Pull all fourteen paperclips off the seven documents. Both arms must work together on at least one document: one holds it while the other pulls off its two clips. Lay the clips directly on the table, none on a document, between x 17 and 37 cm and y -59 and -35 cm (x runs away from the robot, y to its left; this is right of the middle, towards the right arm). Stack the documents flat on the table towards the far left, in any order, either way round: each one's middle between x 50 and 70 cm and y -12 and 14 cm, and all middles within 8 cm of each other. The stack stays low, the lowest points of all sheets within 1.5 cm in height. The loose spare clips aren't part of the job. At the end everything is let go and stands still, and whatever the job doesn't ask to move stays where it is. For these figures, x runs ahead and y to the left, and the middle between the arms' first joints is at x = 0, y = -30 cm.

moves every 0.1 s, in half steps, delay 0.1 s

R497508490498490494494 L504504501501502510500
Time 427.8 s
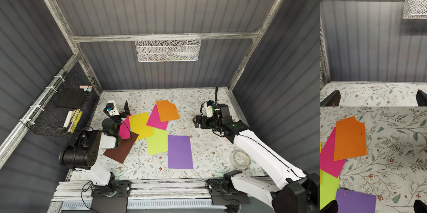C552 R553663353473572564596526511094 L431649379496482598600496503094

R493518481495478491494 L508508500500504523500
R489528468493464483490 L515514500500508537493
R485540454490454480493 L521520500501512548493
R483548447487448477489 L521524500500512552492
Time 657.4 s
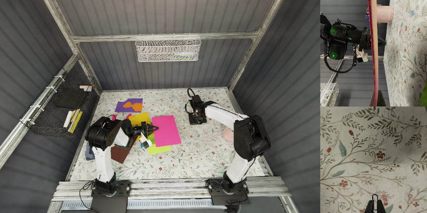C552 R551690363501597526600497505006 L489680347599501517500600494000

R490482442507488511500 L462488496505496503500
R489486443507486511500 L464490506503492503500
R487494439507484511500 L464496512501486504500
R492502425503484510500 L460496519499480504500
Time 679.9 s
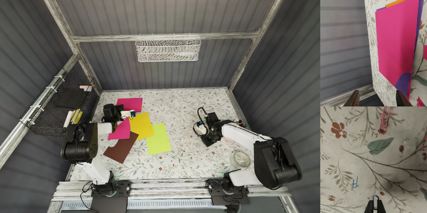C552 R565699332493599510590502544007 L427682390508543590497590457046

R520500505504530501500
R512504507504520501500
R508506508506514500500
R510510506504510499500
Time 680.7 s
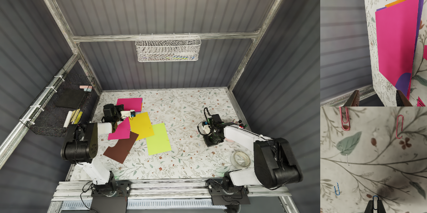C552 R570702333495599512596502527007 L427682390508543590497590457046

R503512503
R502504506
R502498508
R502496506
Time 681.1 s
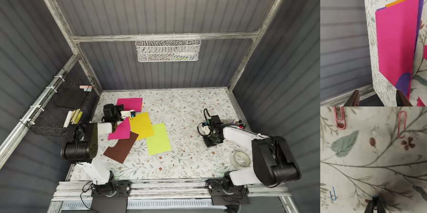C552 R570704333495599512596502527007 L427682390508543590497590457046

R501498504
R501498504
R501498504
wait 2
R501498502500500500510 L504500491490500501485
R501498502500500500510 L505502482479502500485
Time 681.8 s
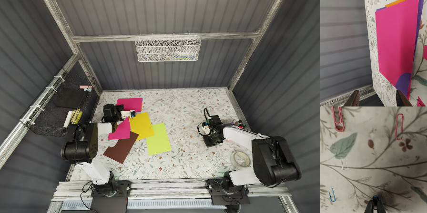C552 R570704333495599513597501526008 L427682390508544590497590456043

R501498502500500500506 L511502472465504499480
L513490465461504500488
R500472500 L517488458456506500493
R501448502 L519502447451506501500
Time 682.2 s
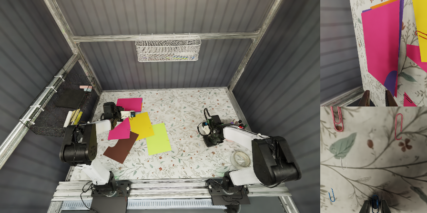C552 R570704333495599513597501526016 L427684388509558581498582442020

R499430502 L520518438446508500500
R498422501 L523524433442508501500
R500448492 L523524432442508499500
R502474485 L523522432442510499500
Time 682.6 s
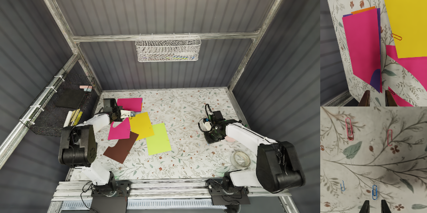C552 R570695336495599516597501526016 L429684382510575566498566425020

R502490483 L524532429440510500500
R501492487 L524540423437510499500
R500492494 L526540420435510499500
R499492498 L524534421437510499500
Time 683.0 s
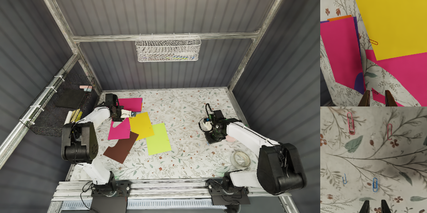C552 R570694334495599513597501526016 L431687376512588545496546411020

R498492501 L522530421437510499500
R499492502 L521528419439508498500
R499494502 L521532419446508498500
R499496502 L521532424454508498500
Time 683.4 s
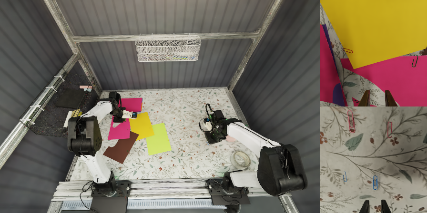C552 R570693333495599513597501526016 L433690370513597522494523403020

L519528435464508497500
L517522448475506499500
L514516461483506498500
L515516463485504498500
